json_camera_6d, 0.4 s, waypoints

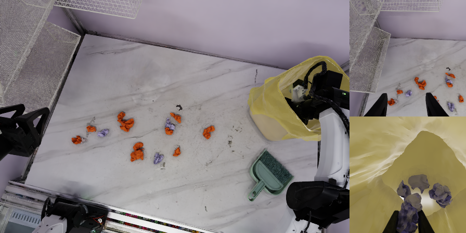R 388 -9 710, -12 10 99, 94 34 8, 24. L -301 -11 398, 13 -61 78, 99 16 -4, 46. Camera 770, 0 -26 -97
{"right": {"position": [0.388, -0.009, 0.710], "rotation": [0.328, -0.934, 0.138, 0.936, 0.341, 0.082], "gripper": 0.024}, "left": {"position": [-0.301, -0.011, 0.398], "rotation": [0.101, -0.775, -0.624, 0.987, 0.159, -0.038], "gripper": 0.046}}

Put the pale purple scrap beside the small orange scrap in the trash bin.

{"right": {"position": [0.387, -0.006, 0.725], "rotation": [0.327, -0.936, 0.131, 0.926, 0.345, 0.152], "gripper": 0.020}, "left": {"position": [-0.301, -0.011, 0.398], "rotation": [0.100, -0.774, -0.625, 0.987, 0.159, -0.039], "gripper": 0.047}}
